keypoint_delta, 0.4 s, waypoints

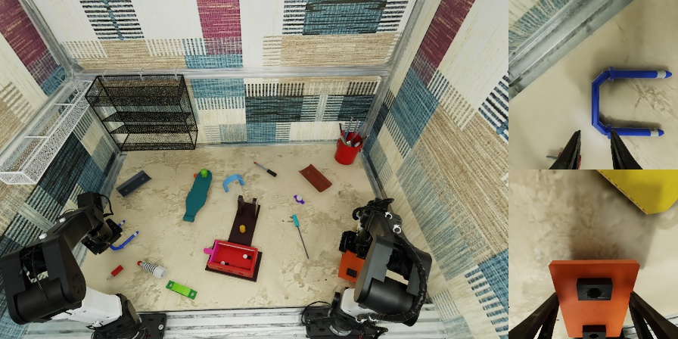R 323 843 316, 0 100 0, 92 0 -38, 75. L -511 829 356, -23 97 11, 57 5 82, 31. Camera 881, -1 77 63, 100 2 0

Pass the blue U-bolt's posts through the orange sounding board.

R500500500538500484462500516 L491534504498500495502500503
